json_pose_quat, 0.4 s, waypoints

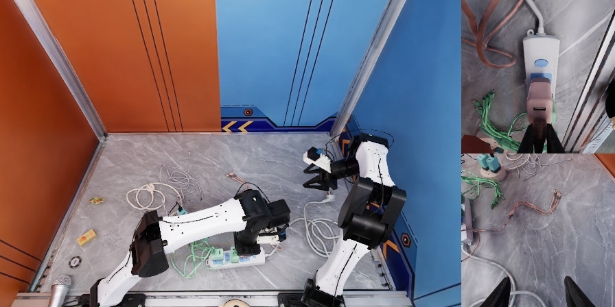R 354 -325 185, 17 73 -67, 97 -25 -2, 56. L 146 -99 117, 1 8 -100, -100 -9 -2, 15. Camera -124 -61 875, 65 0 -76, 0 -100 0
{"right": {"position": [0.354, -0.325, 0.185], "rotation": [0.257, -0.723, -0.558, -0.317], "gripper": 0.056}, "left": {"position": [0.146, -0.099, 0.117], "rotation": [0.031, -0.737, 0.674, 0.022], "gripper": 0.015}}

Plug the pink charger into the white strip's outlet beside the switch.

{"right": {"position": [0.354, -0.326, 0.185], "gripper": 0.057}, "left": {"position": [0.150, -0.100, 0.118], "rotation": [0.038, -0.735, 0.677, 0.014], "gripper": 0.000}}
